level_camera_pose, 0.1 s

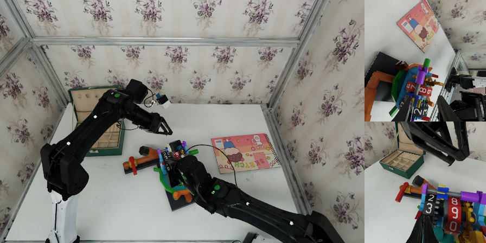R -36 673 382, -54 44 71, 82 12 55, 0. L -48 635 490, 76 64 -6, 51 -65 -56, 33. Camera 867, 1 76 65, 100 -2 0
R491668346446544571582512555000 L488659372576564494551435444033

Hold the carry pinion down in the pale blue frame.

L490665371580557483536431437032
